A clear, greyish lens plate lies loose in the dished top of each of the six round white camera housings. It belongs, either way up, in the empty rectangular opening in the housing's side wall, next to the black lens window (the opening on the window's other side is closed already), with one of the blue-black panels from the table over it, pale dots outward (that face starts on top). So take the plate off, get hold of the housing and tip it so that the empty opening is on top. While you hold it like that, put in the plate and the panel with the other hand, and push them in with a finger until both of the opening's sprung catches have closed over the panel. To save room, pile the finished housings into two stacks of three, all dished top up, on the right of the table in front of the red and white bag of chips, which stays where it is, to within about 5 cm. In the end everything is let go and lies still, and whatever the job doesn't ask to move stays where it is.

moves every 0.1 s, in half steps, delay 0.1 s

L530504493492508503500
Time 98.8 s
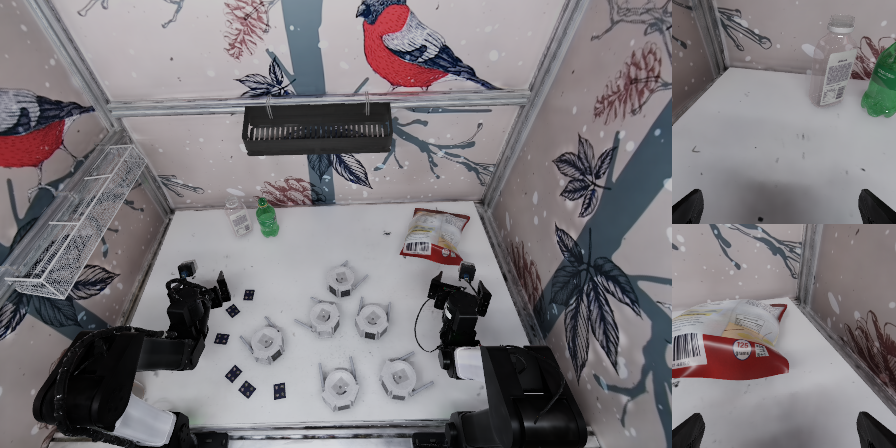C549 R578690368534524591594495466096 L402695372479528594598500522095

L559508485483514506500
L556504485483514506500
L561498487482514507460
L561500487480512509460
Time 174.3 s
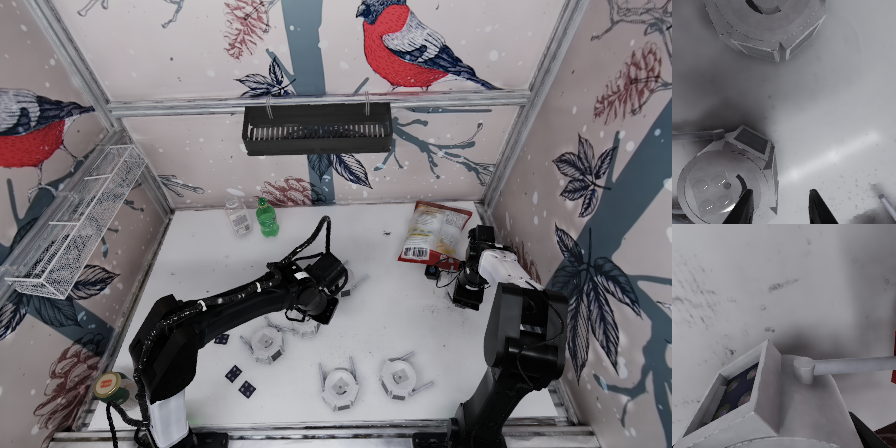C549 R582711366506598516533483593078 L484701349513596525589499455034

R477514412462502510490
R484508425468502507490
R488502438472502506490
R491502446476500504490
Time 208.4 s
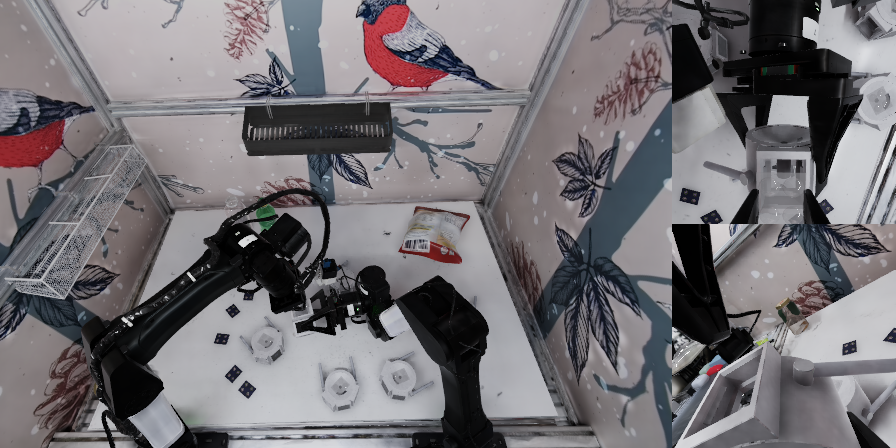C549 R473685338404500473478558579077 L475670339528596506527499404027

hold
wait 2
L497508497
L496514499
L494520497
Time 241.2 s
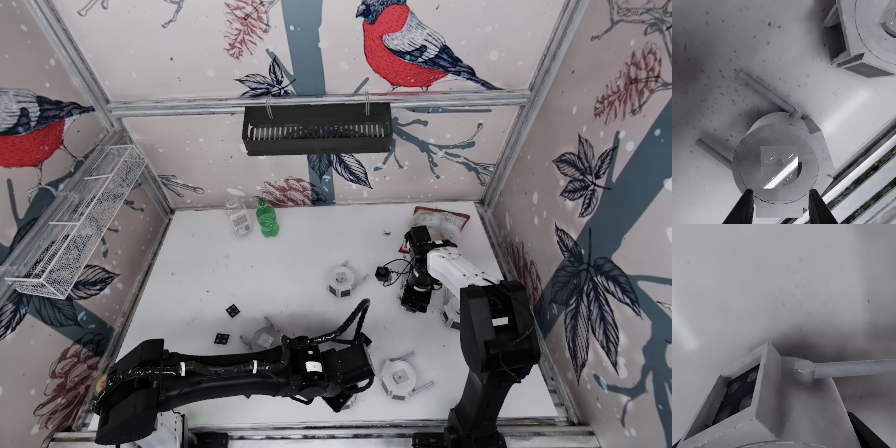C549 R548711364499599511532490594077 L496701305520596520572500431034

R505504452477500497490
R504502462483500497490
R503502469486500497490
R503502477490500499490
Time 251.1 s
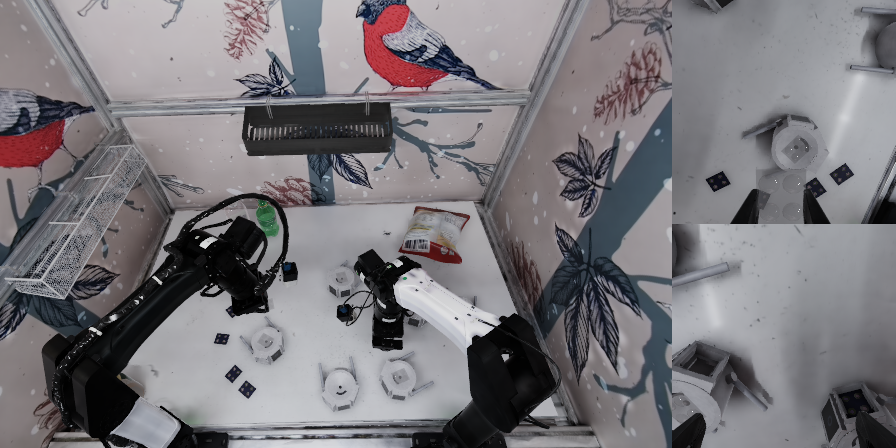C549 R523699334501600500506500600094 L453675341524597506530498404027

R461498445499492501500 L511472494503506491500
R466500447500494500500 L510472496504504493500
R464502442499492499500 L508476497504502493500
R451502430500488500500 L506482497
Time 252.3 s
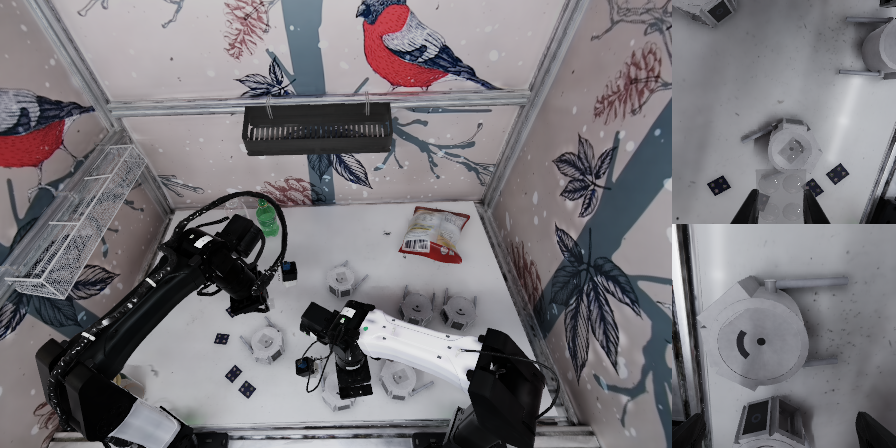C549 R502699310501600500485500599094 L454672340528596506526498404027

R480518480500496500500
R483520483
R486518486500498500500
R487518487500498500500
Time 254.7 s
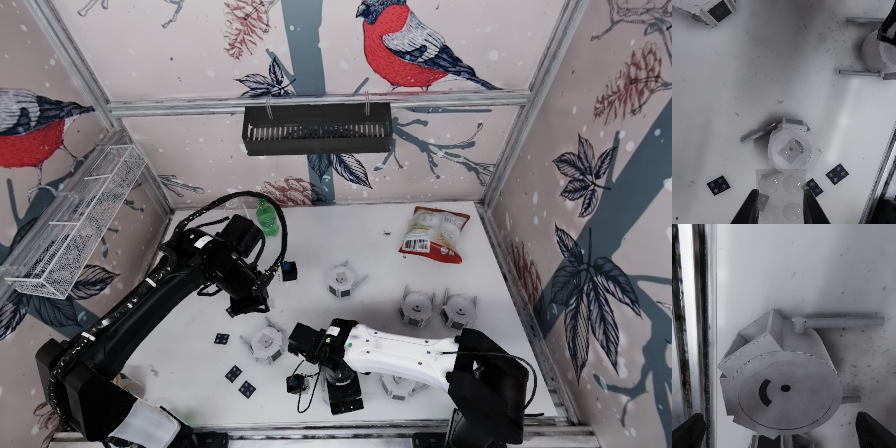C549 R497707305502600499480501598094 L455672340528596506527498404027

R487530504
R490528504
R492520503
R492518503
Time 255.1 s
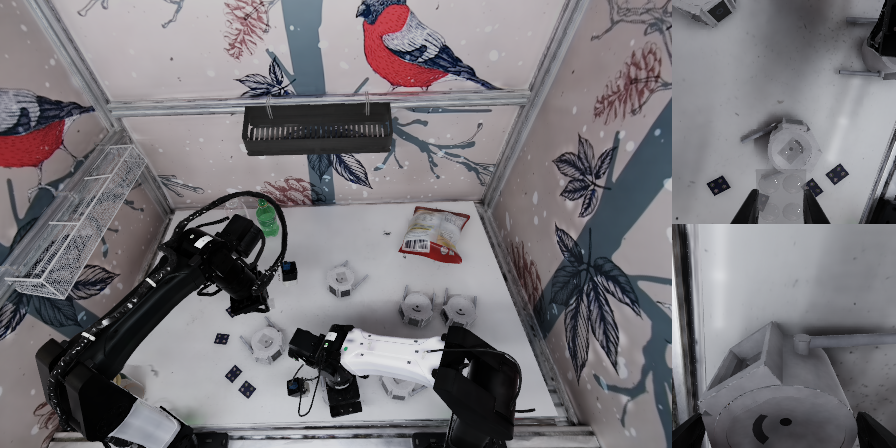C549 R497713305502600500480501598094 L455672340528596506527498404027

R492516503
R496518501
R496518501
R496512501
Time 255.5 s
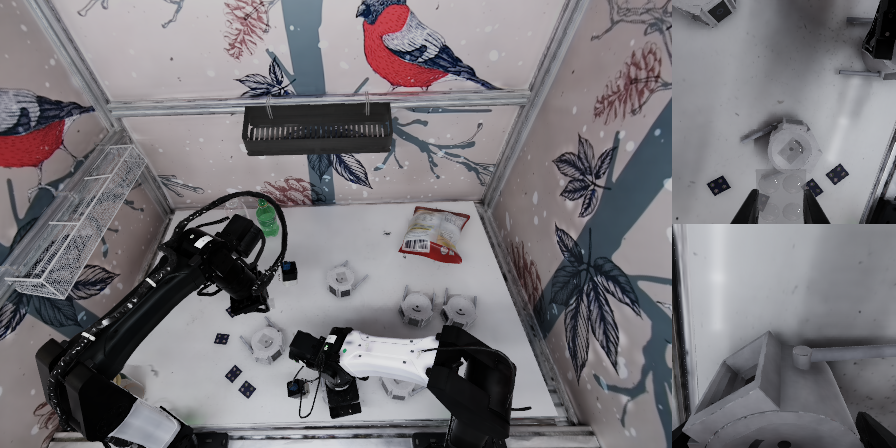C549 R496715305501600500480500598094 L455672340528596506527498404027

R496512501
R497512500
R499510501
R499506501
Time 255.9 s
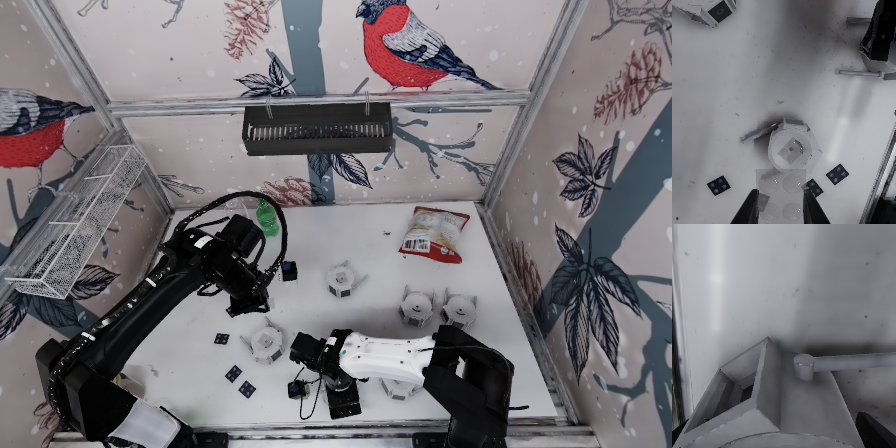C549 R496717305501600500480500598094 L455672340528596506527498404027

hold
hold
hold
hold
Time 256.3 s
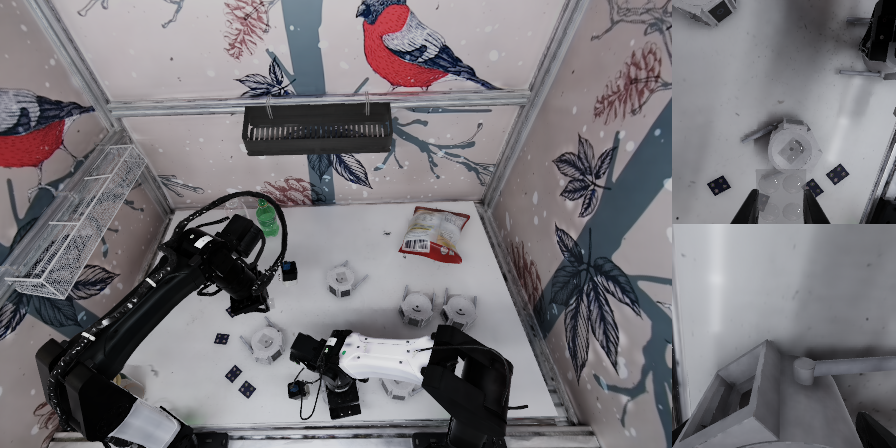C549 R496718305501600500480500598094 L455672340528596506527498404027

R500500500499500499471
R500500500499500499471
R500500500499500499484
R500500500499500499489
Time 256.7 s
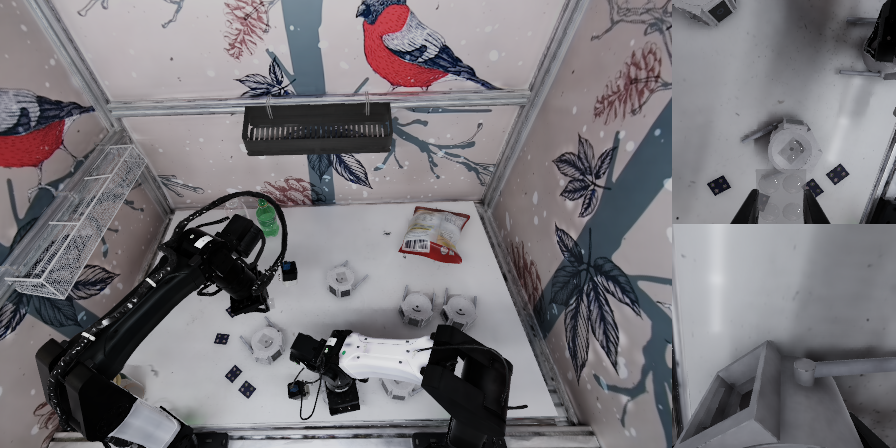C549 R496718305501600500480500598077 L455672340528596506527498404027

R500500500499500499489
R499500499499500499489
R501480499
R501460499
R500452500497512511490
R493448504495522525490
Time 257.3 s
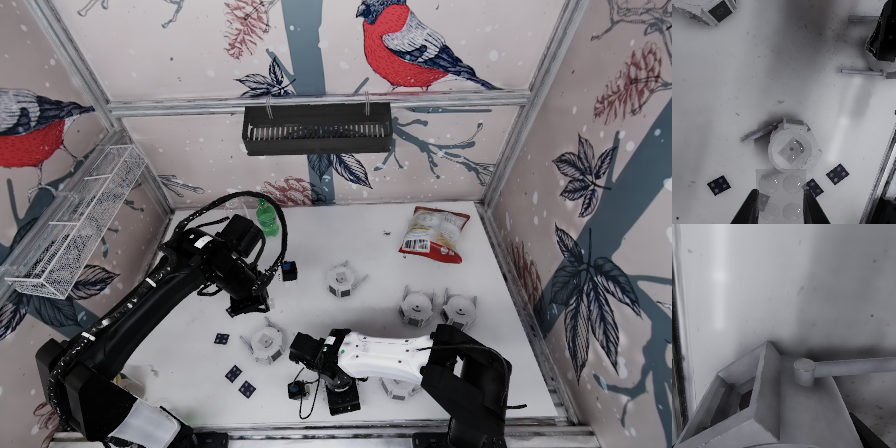C549 R496717305502600499481502598077 L455672340528596506527498404027

R489448509493530538490
R486450514492534542490
R479458516492534545490
R470462519489534548490
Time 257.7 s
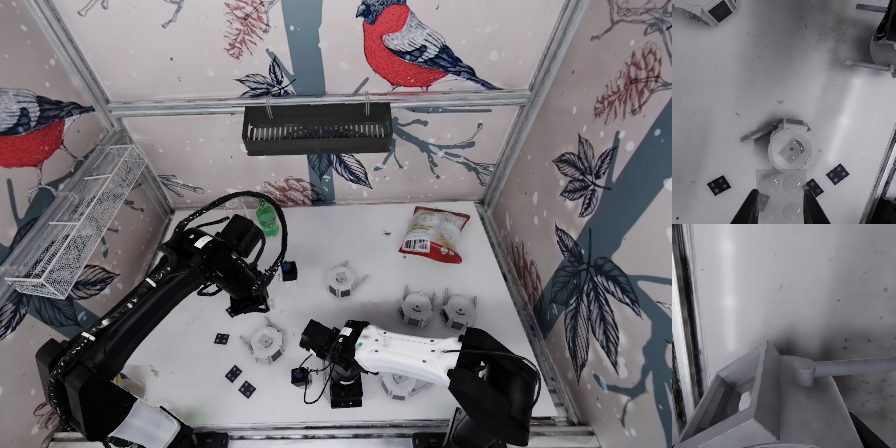C549 R497711306489599494494505600077 L455672340528596506527498404027

R466464523489534551490
R462460527489534554490
R458458529491532555490
R455456529491528558490
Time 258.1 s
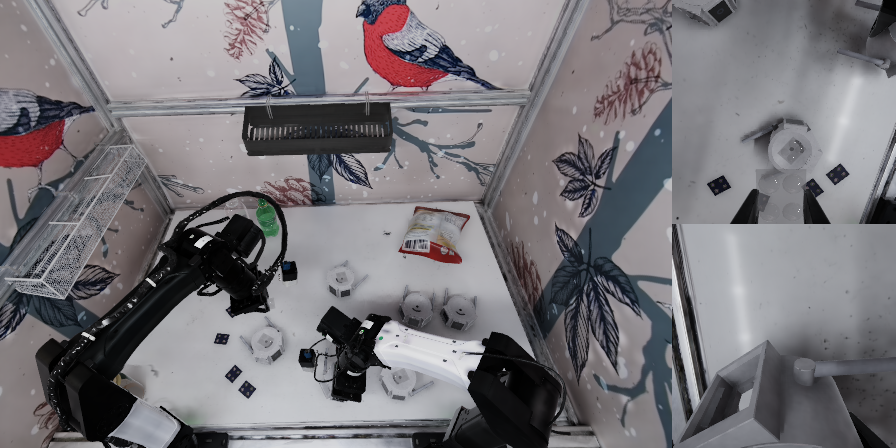C549 R496709308472596491509512599077 L455672340528596506527498404027

R454456533492526559490
R452454534491526561490
R451450539492524562490
R448444541492522565490
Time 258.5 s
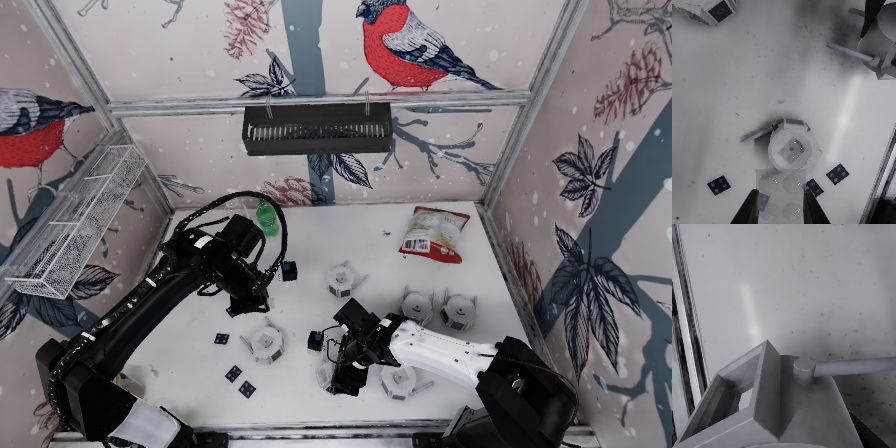C549 R493708312449585489522525594077 L455672340528596506527498404027

R447440543493518567490
R447438546493516569490
R447436546493512569490
R448438547493510569490
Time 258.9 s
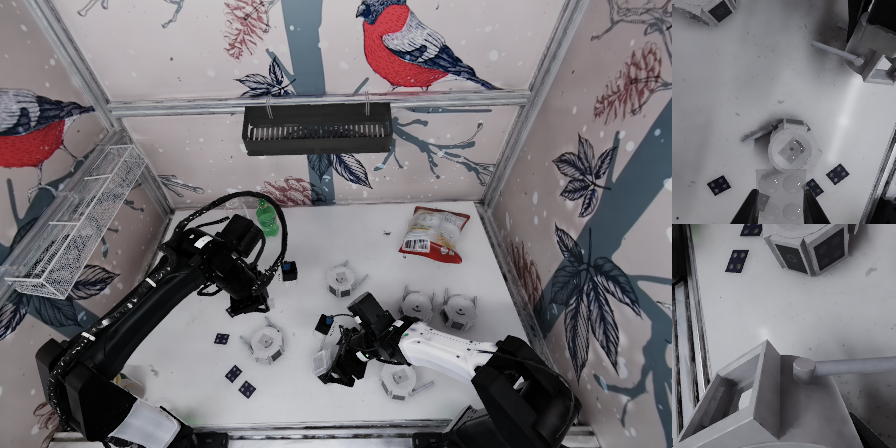C549 R489705317429569491526539588077 L455672340528596506527498404027

R448438547493506569490
R449436548496502569490
R449430551498496571490
R454430553499494569490
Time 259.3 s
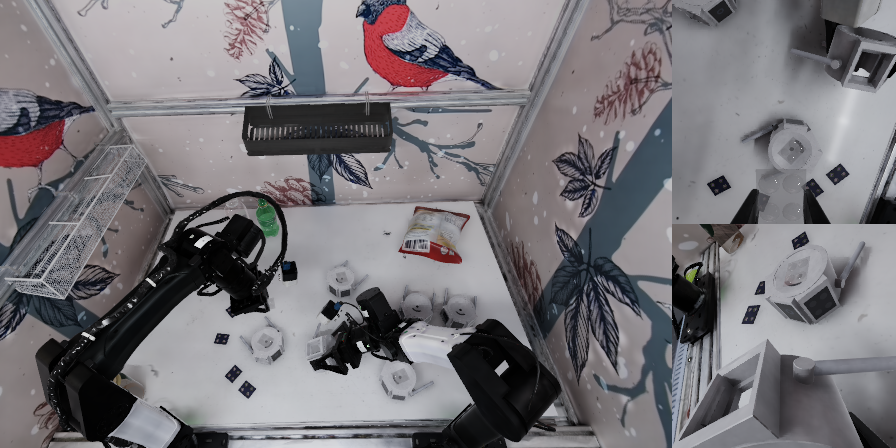C549 R484703324412547490520554582078 L455672340528596506527498404027

R457428553501488568490 L524500498
R459424553503482565490 L548498497
R462422550509480557490 L568496497
R468422547513480547490 L568498502
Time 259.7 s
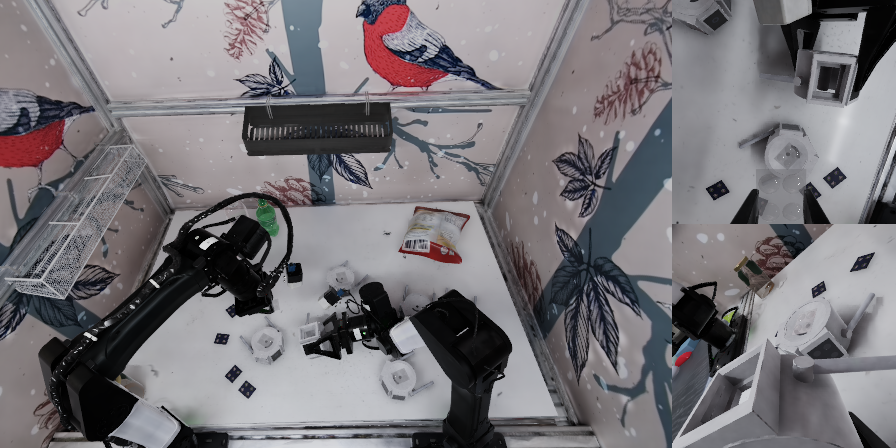C549 R479701330404523485504564577078 L457671339528596506525499403027

R476420536517480539490 L557500505
R483424528520482534490 L544500507499494501500
R489438520519486527490 L533500507499494501500
R496452510517492520490 L523508505499494501500
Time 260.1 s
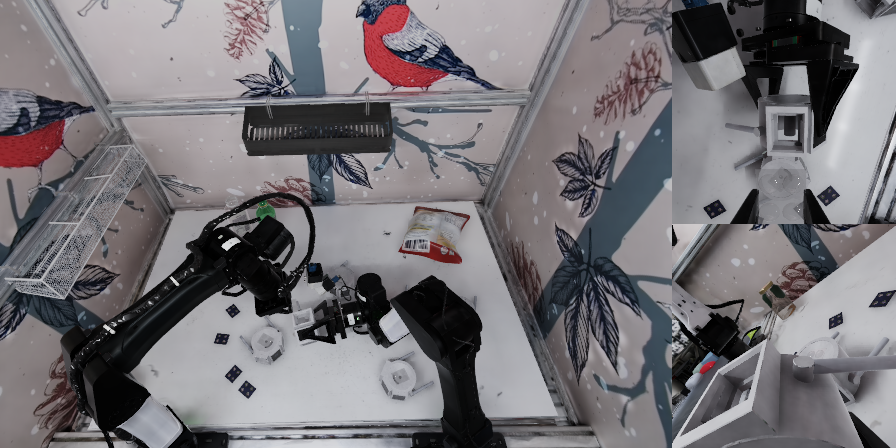C549 R473695337403506476485565575078 L469670338528596506524499403027

R500460506516496515490 L516516504499494501500
R500464506516500513490 L516520504
R500468508516502510490 L516524504
R500472508514502508490 L514530503
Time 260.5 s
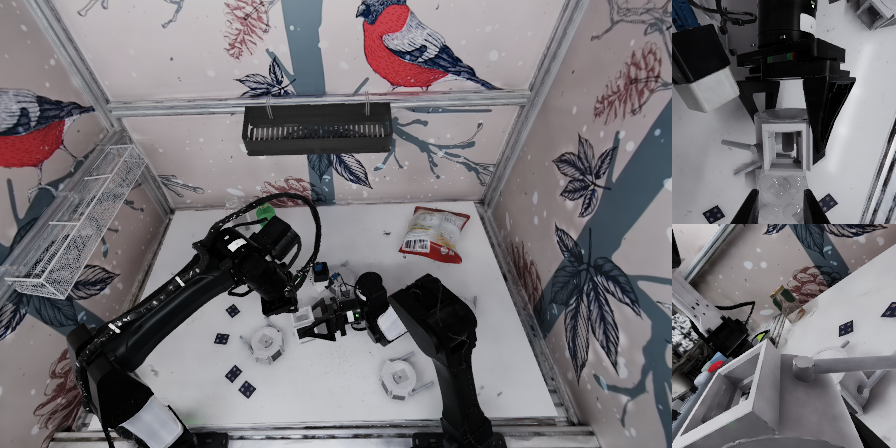C549 R473693337404502473480564575078 L472670338529595507525500403027

R500474508514502508490 L513532501496498504500
R500474508514502508490 L510532501496498504500
R500476508511502508490 L507526501496498504500
R500482506509502506490 L501522501
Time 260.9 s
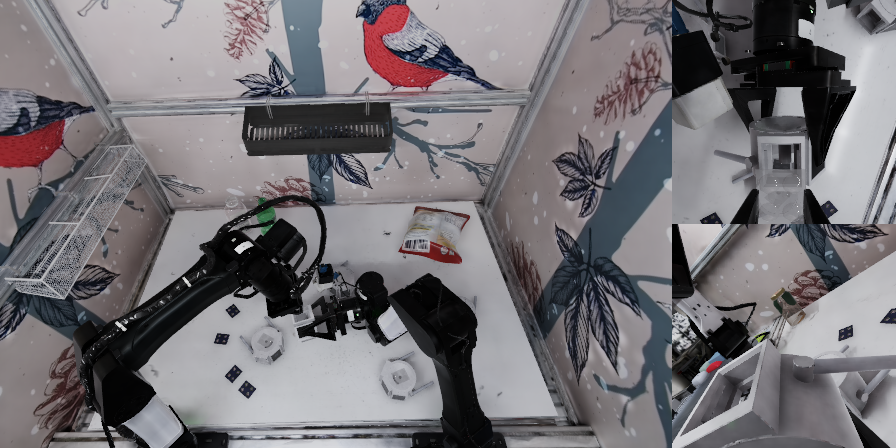C549 R473692338404501473479561577078 L474672338529595507525500403027

R500488503506500503490 L499520501
R499494501 L499518501
R500494500 L499518501
R500496500 L499518501
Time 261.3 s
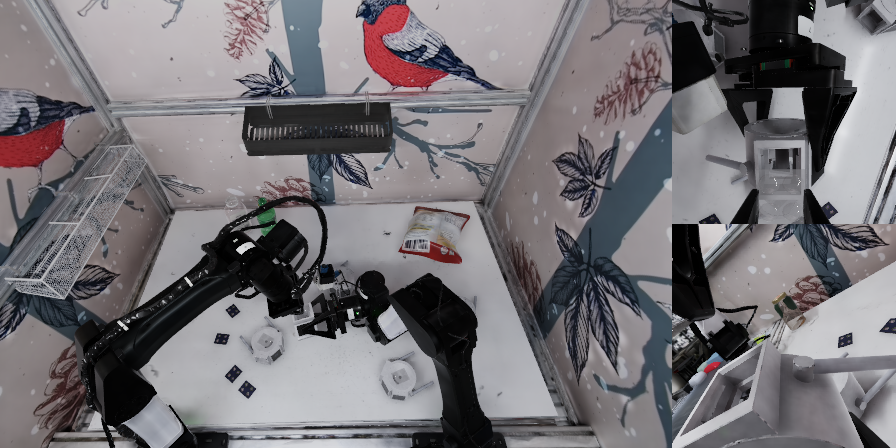C549 R473690338404500473478558578078 L474673339529596507526499403027

L500512500
L500504500
hold
hold
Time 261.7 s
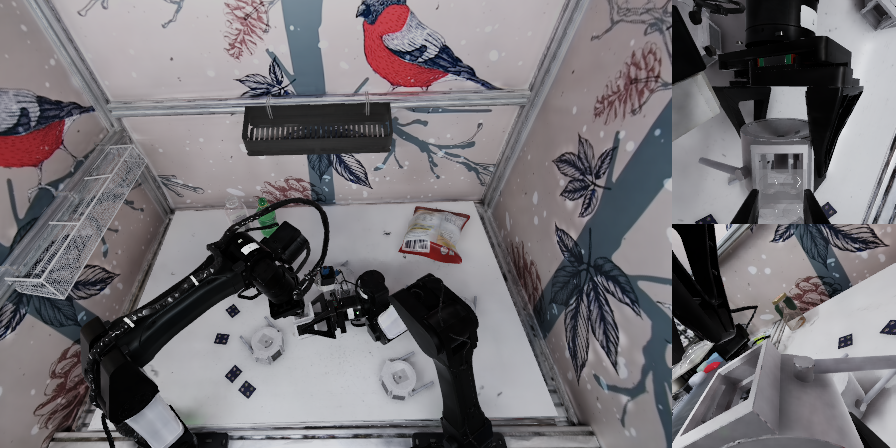C549 R473690338404500473478558579078 L474675339527596506526498404027

hold
hold
hold
hold
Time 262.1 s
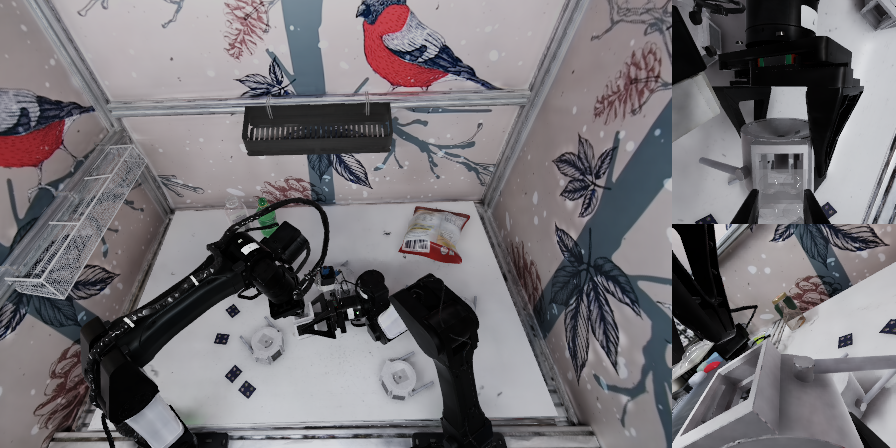C549 R473690338404501473478558579078 L474675339527596506526498404027

L500504500501498496500
L500510503500498492500
L500516503500496489500
L501502501501498487500
L504492501504498487500
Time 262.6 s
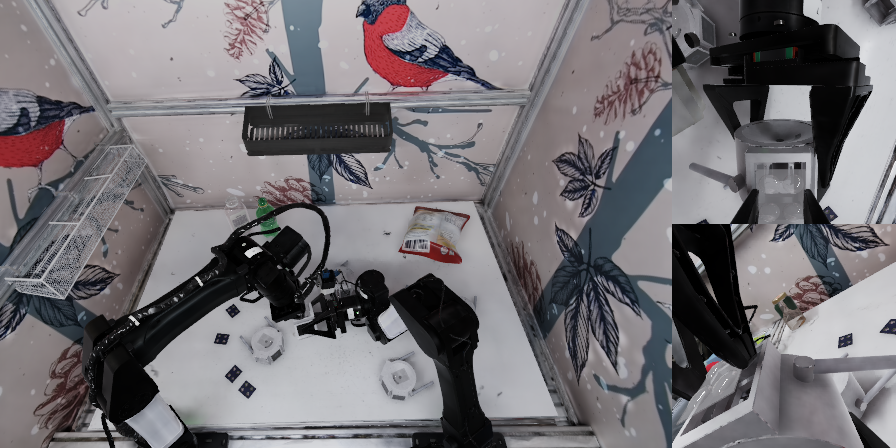C549 R473690338404501473479558578078 L474679339527596505527497404027

L503492500503500489500
L501492499503500491500
L501492499501500493500
L501492499501500493500
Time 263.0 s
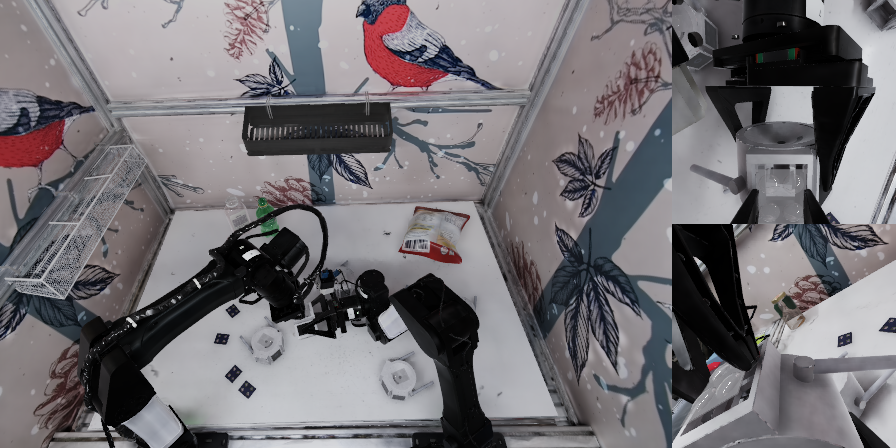C549 R473690338404501473479559578078 L474679339529596506527498404028

L501492499501500493500
L501492499501500493500
L501492499500500494500
L501492499
L501492499
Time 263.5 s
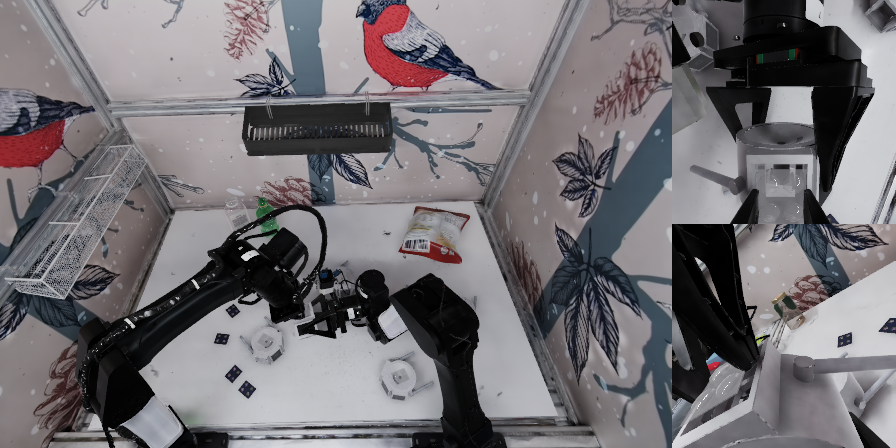C549 R473690338404501473479558578078 L474679339530595506527498404028

L501492499
L501494499
L500496497
L499496499
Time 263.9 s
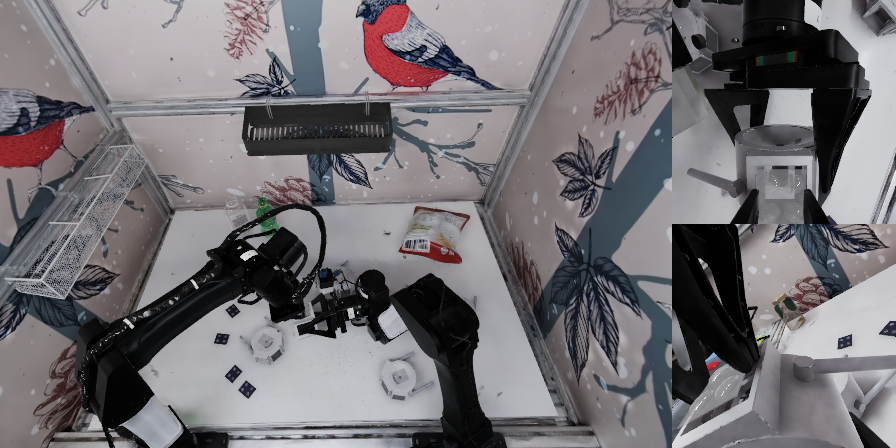C549 R473690338404500473478557579078 L474679339531595506527497404028

hold
hold
hold
hold
L500500500500500500514
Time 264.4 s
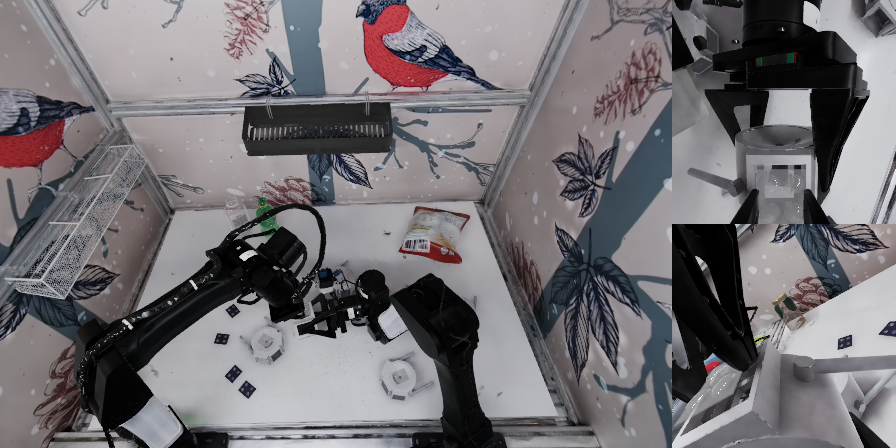C549 R473690338404500473478557579078 L474679339531595506527497404027

hold
hold
L500500500500500500491
L500500500500500500491
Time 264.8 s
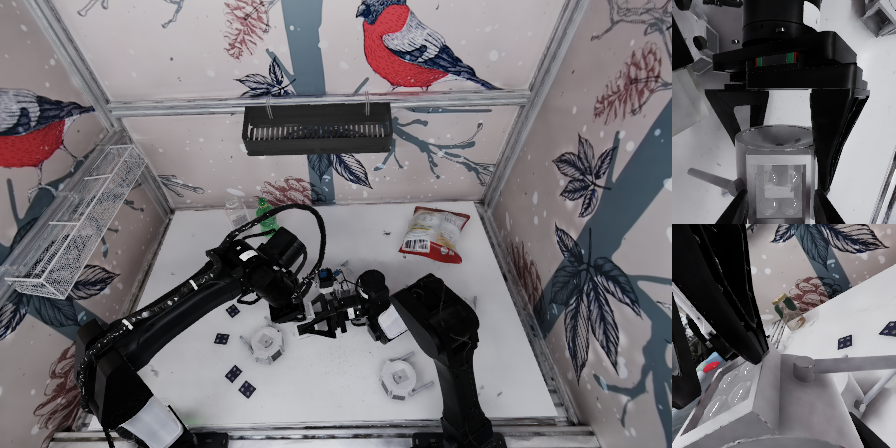C549 R473690338404500473478557579078 L474679339531595506527497404039

L500500500500500500494
hold
hold
hold
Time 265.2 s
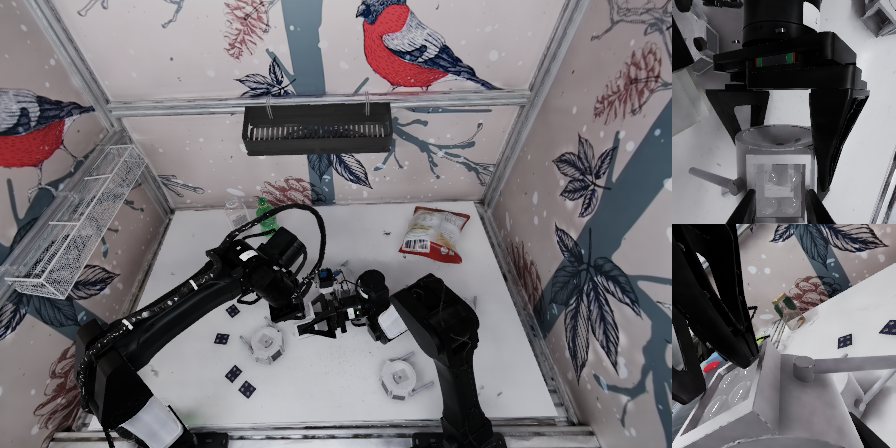C549 R473690338404500473479558579078 L474678339532595506527497404031

L499496499
L499492499
L499484499
L499478499
L483466486500512503513
L467460473503522506513
L449484455503534508507
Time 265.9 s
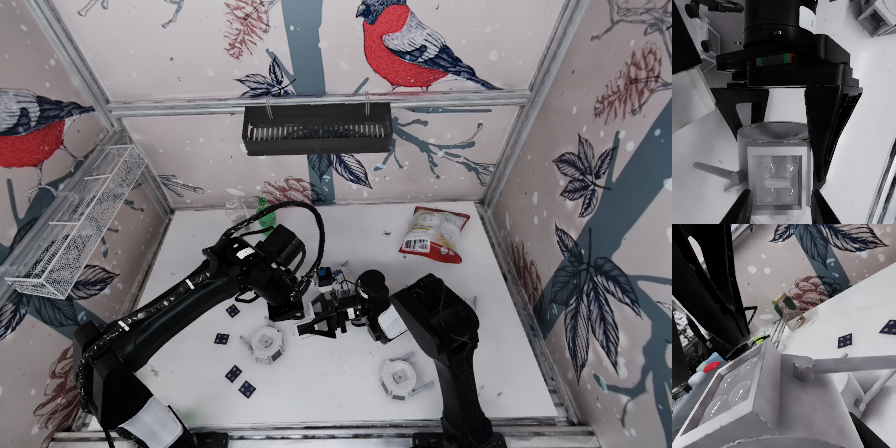C549 R473690338404501473479558579078 L473676338531595506526498403040

L437508444503540511500
L440528444502540513500
L443550447499540516500
L447556451500542514500
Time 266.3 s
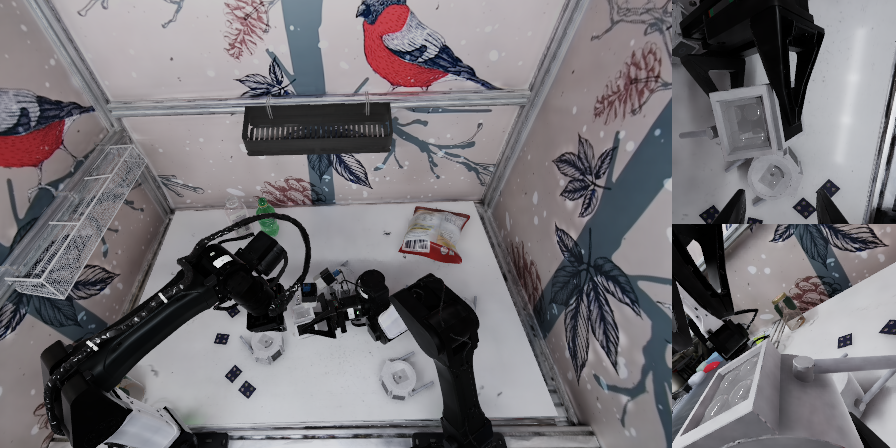C549 R473690338404501473479558579078 L465674331529595504513501401044

L450558457502540513500
L452556461504540510500
L453556465507542510500
L455556469507540510500
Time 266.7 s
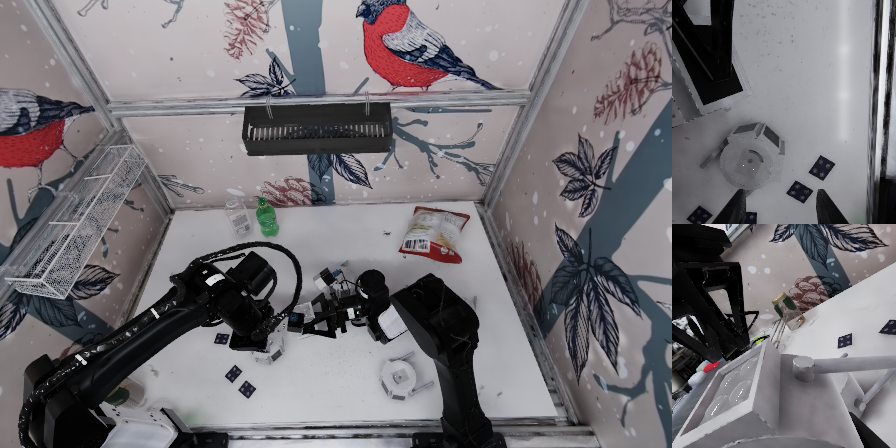C549 R473690338404501473479558579078 L456684322523597497492499400044

L455560469506540511500
L455564472507542513500
L456564473507540513500
L455566475507540513500
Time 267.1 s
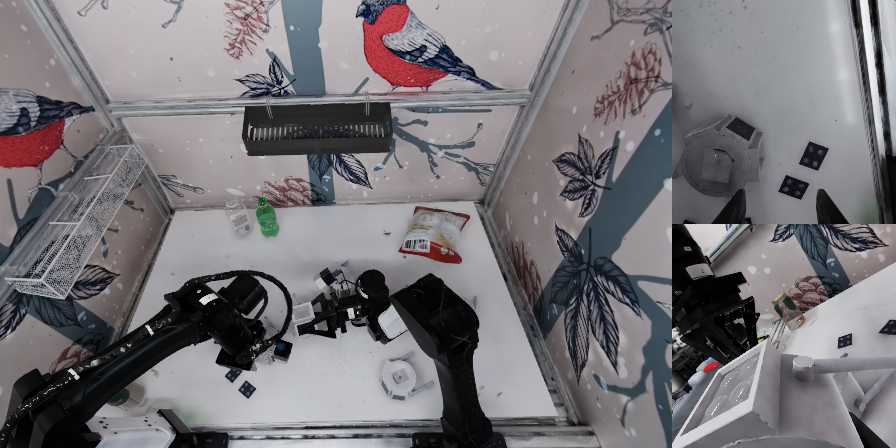C549 R473690338404501473479558579078 L450691316520598494477499403044

L457570478509542511500
L459568479507540513500
L467566485507536513500
L476556493506532511500
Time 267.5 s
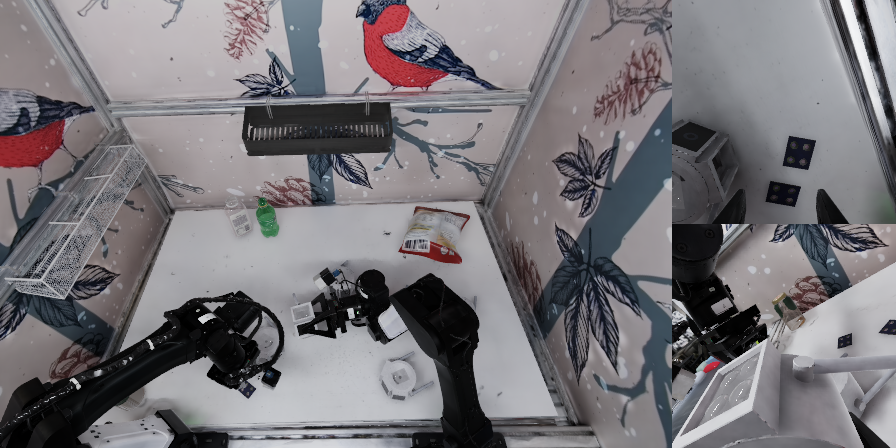C549 R473690338404501473479558579078 L443703310514599493458499409044

L480550497507528510500
L484542499506524508500
L487534499503518508500
L490528499501514507500
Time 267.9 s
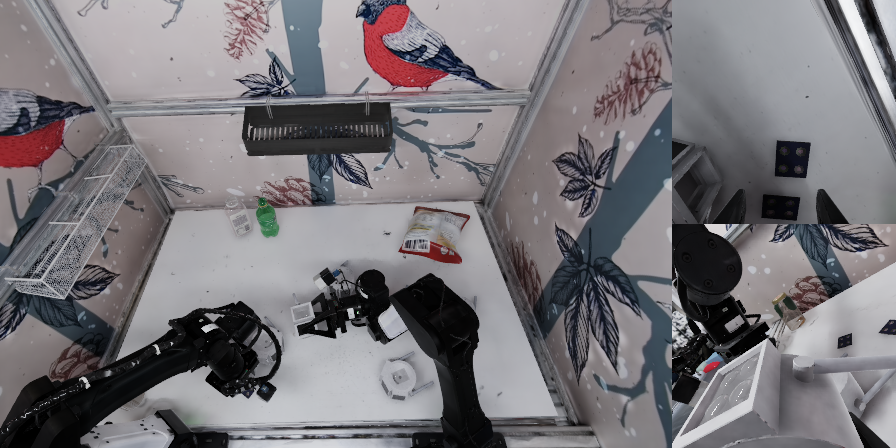C549 R473690338404501473479558579078 L441710309511599494448501415044

L490528499500510508500
L489532494497508509500
L489530492496506510500
L489528492496504510500
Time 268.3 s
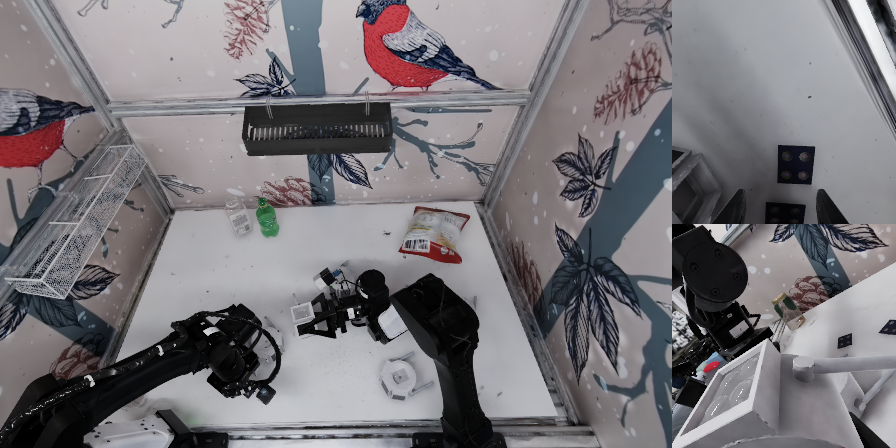C549 R473690338404501473479558579078 L441712310511599495446502416044

L490528493496504510500
L489526492496504510500
L489522492494504509500
L489516492496504507500
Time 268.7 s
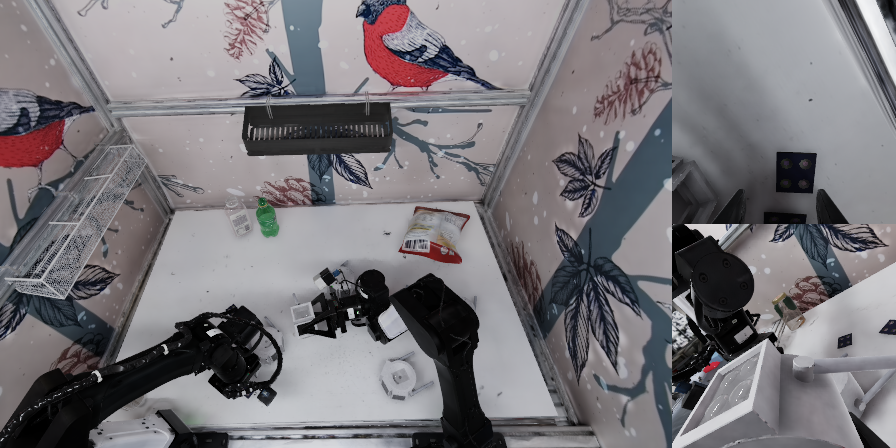C549 R473690338404501473479558579078 L441714310510599495445502416044

L489514492496504507500
L487514490494504509500
L489514489494504509500
L489512492496502507500
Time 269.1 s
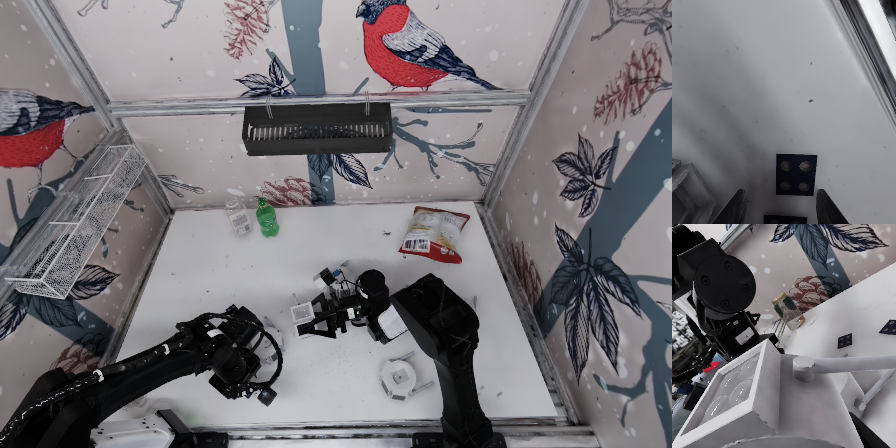C549 R473690338404501473479558579078 L440715309510599495445501417044

L493508493497502506500
L496502496
hold
hold
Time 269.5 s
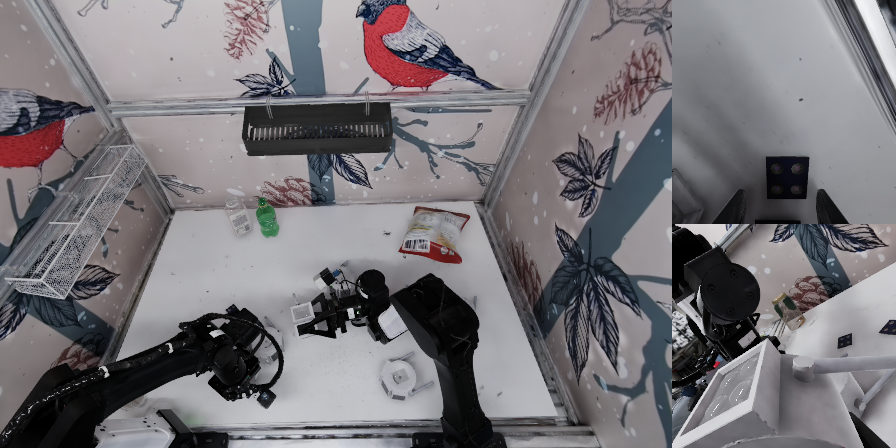C549 R473690338404501473479558579078 L439716309507600494444499417044

hold
L497506500
L493514501
L493514501
L497516503
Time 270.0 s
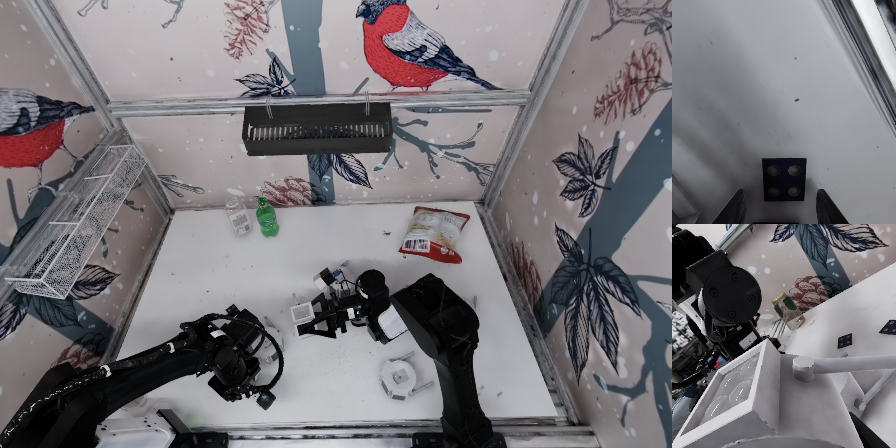C549 R473690338404501473479558579078 L439717308506600493443497418044

L501514507
L503514508
L500514506
L499516504
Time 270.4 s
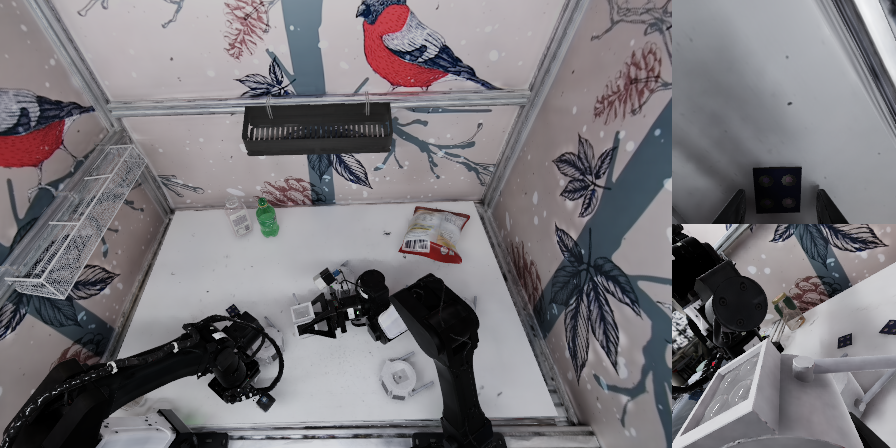C549 R473690338404501473479558579078 L438720308506600492443497418044

L499512504
L500508506
L503504508
L503504508
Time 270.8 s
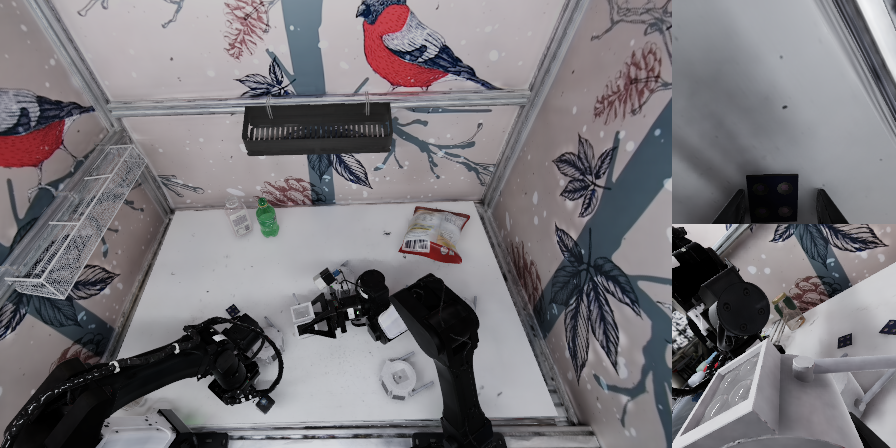C549 R473690338404501473479558579078 L438721307506600492443497418044

L503504508
L503504508
L503504508
L503504508
L503504508
L503504508503498497478
L503504508503498497478
L500504506501498499489
L499502504501498499495
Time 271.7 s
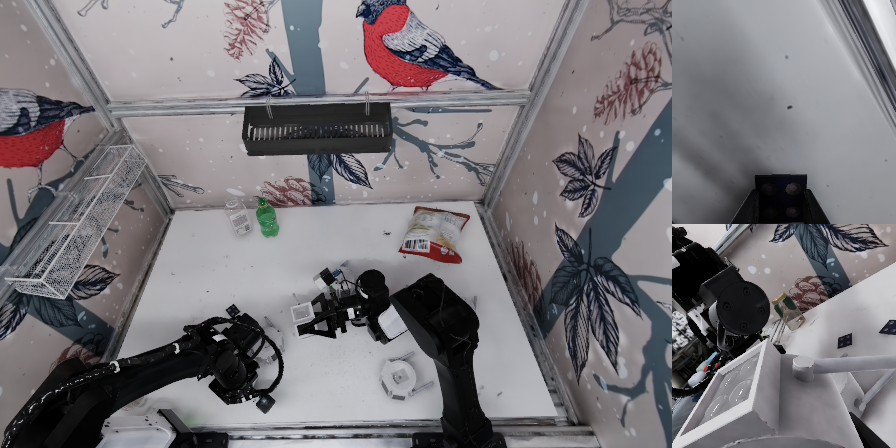C549 R473690338404501473479558579078 L438721308506600493443497418027

L500502503501498499495
L500504503503498500495
L500502503503498500505
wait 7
L496482499499500501500
L494462497
L506426506499486501500
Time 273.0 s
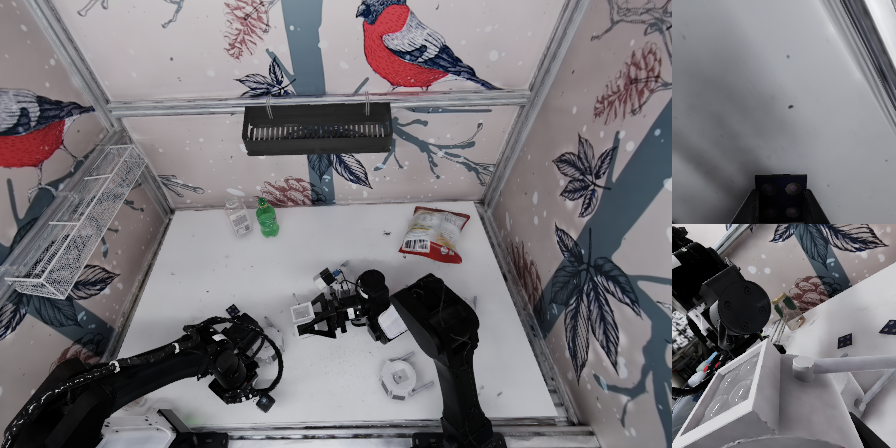C549 R473690338404501473479558579078 L438721308506599492443497418027

L519392515500474500500
L537370531500460500500
L543368531497452503500
L548374528493448504500
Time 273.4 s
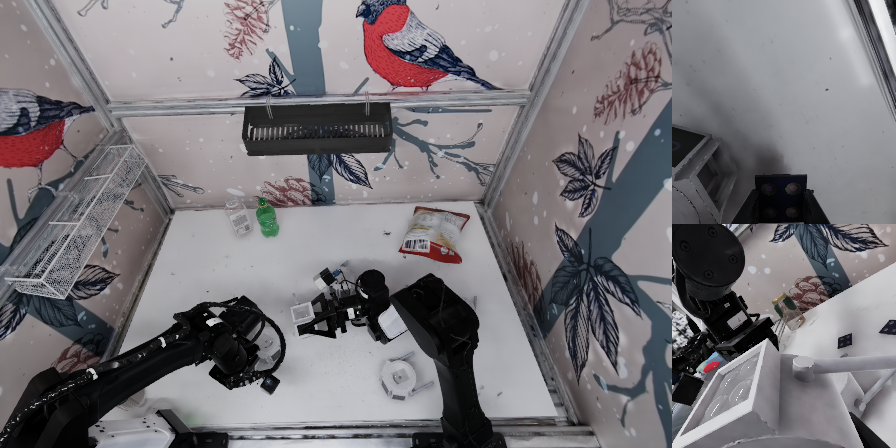C549 R473690338404501473479558579078 L443706314510599497453502412027

L551382528490444507500
L553388532487442507500
L557390536490442507500
L560396539492442506500
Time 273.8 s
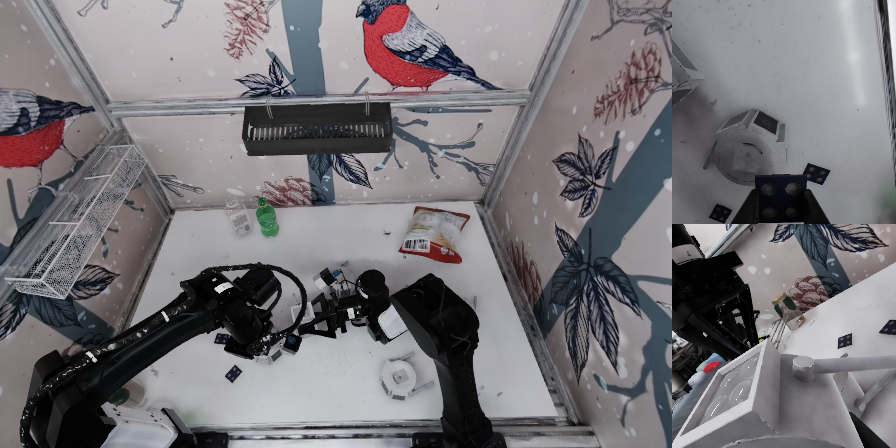C549 R473690338404501473479558579078 L454687323511599499475502403027

L564400541492442506500
L558422538493448504500
L550444532493454504500
L536464521493462504500
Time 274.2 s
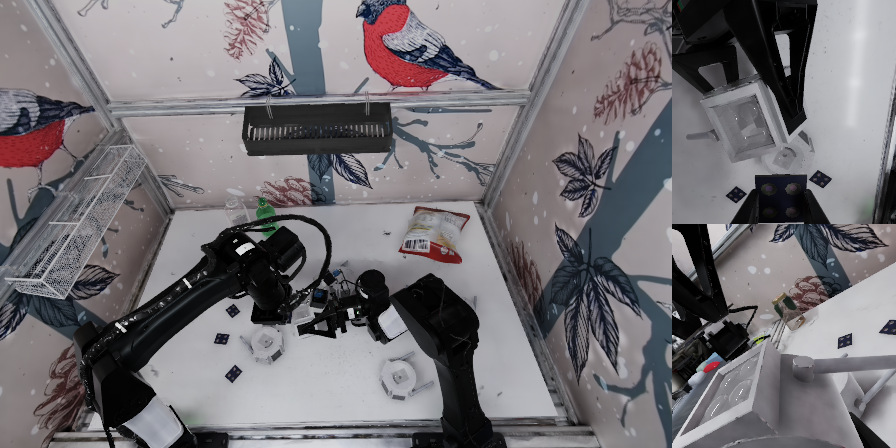C549 R473690338404501473479558579078 L466673334512599502499502400027

L530472515493468504500
L520476508497476503500
L514492503497480503500
L508504497497484503500
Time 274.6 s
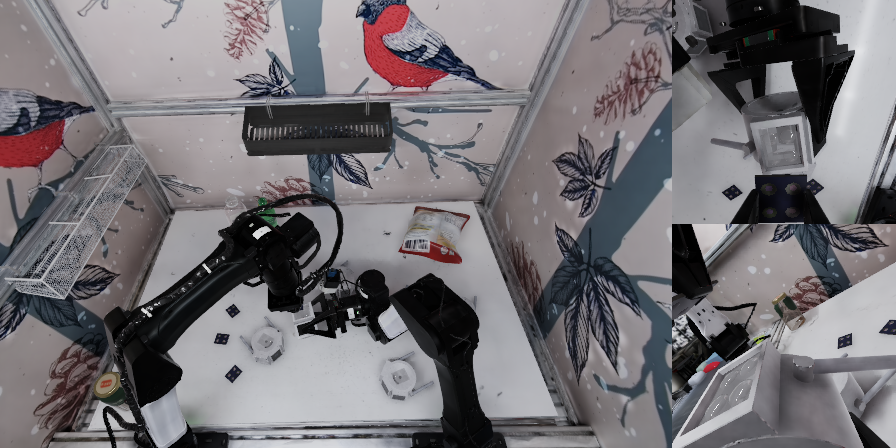C549 R473690338404501473479558579078 L472670339511599502513500401027

L510510499499486501500
L511514500499488501500
L511516500499488501500
L514516503500488500500
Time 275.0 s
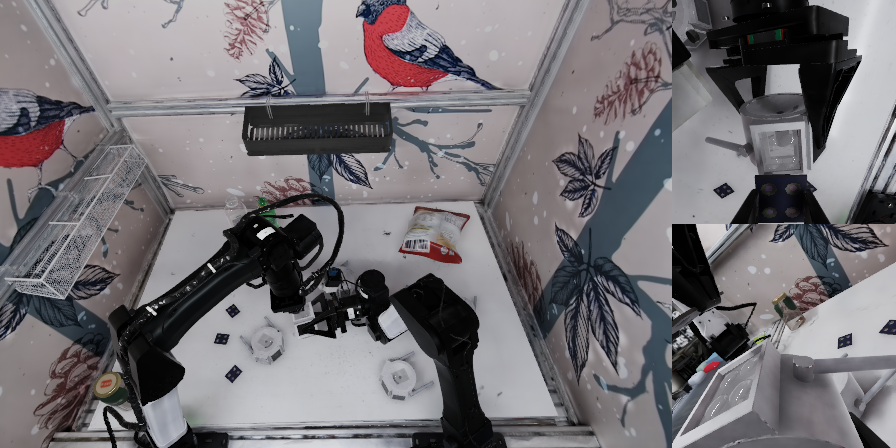C549 R473690338404501473479558579078 L472672339509600501519499402027

L514514506500490500500
L516514504501490499500
L513510504501492499500
L510504501503494500500
